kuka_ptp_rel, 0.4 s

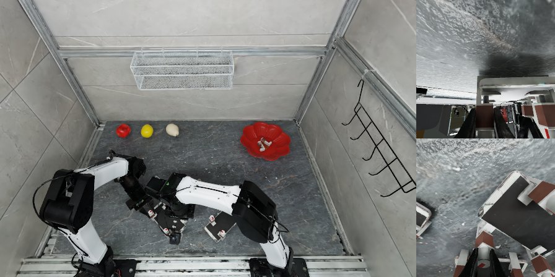R joints 65 116 93 -67 4 -109, 173 38 74, 5 -3 -100, 12 99 -2, 14. L joints -13 102 60 -72 31 -49, 188 171 56, -46 -43 -78, 68 -74 0, 17. Camera -122 -57 879, 65 0 -76, -1 -100 0

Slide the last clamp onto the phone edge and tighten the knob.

R: PTP_REL {A1 -0.10, A2 -0.18, A3 -0.91, A4 0.03, A5 -0.13, A6 0.08}
R: GRIP(0.0)
L: PTP_REL {A1 0.05, A2 0.09, A3 0.10, A4 0.00, A5 -0.02, A6 0.05}
L: GRIP(0.0)
